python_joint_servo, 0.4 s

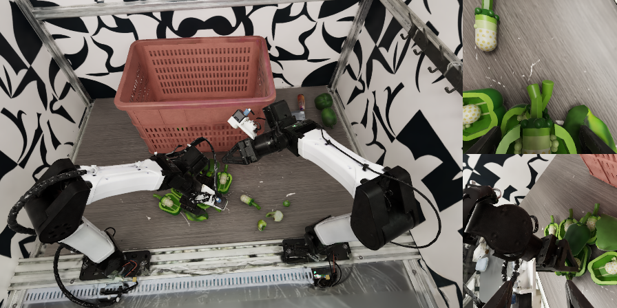R joints 23 75 56 -34 -56 2, 226 -59 225, -1 89 -45, 65 -33 -68, 51. L joints -50 92 52 -29 13 70, 173 22 57, 0 -39 -92, -83 51 -22, 75. Camera -186 -45 841, 57 -3 -82, -7 -100 -2
right.servo_j([0.401, 1.301, 0.969, -0.602, -0.983, 0.030])
right.gripper.move(0.051)
left.servo_j([-0.871, 1.607, 0.904, -0.513, 0.229, 1.222])
left.gripper.move(0.075)

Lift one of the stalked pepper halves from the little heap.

right.gripper.move(0.052)
left.servo_j([-0.861, 1.590, 0.888, -0.502, 0.205, 1.246])
left.gripper.move(0.064)
